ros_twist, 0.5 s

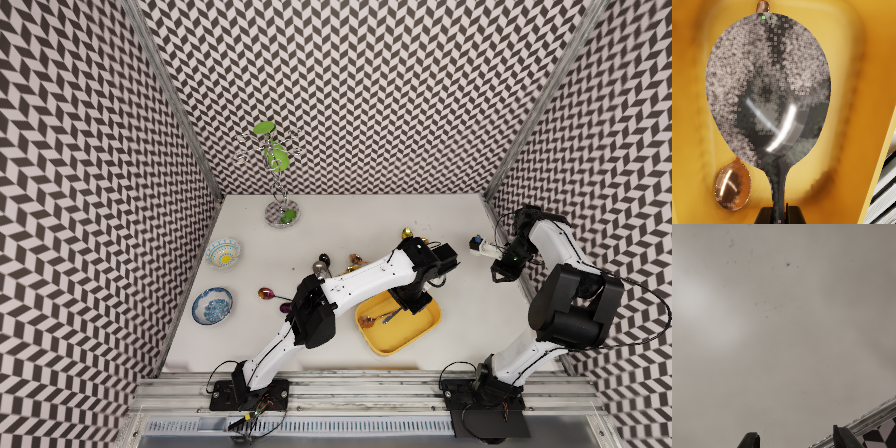R 293 -409 116, 0 -1 -100, 77 -64 1, 35. L 194 -110 133, 0 -5 -100, -82 -57 3, 5. Camera -120 73 871, 63 0 -78, 0 -100 -1

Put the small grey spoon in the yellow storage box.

right_twist: {linear: {x: 0.000, y: 0.000, z: 0.000}, angular: {x: 0.00, y: 0.00, z: 0.00}}
right_gripper: {position: 0.035}
left_twist: {linear: {x: -0.041, y: -0.049, z: -0.033}, angular: {x: 0.00, y: 0.00, z: -0.19}}
left_gripper: {position: 0.000}
